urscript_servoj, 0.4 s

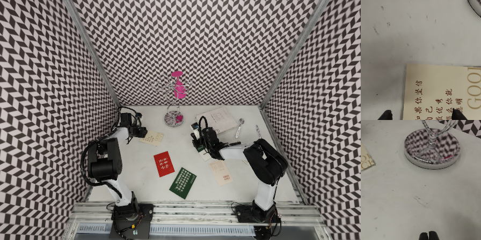R joints 36 109 53 28 -2 -4, 408 -1 89, 69 54 -48, 64 -77 4, 0. L joints 8 104 65 -18 16 15, 445 327 73, 56 -20 -81, -22 -97 9, 56. Camera -99 52 871, 63 3 -78, 2 -100 -2
servoj([0.6251, 1.9080, 0.9329, 0.4919, -0.0292, -0.0722]) # right
rq_move(255) # right
servoj([0.1472, 1.8172, 1.1409, -0.3072, 0.2853, 0.2607]) # left
rq_move(101) # left

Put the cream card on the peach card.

servoj([0.7593, 2.2140, 1.4655, 0.1000, -0.1486, -0.1364]) # right
servoj([0.1627, 1.9642, 1.3347, -0.4880, 0.3357, 0.3340]) # left
rq_move(104) # left
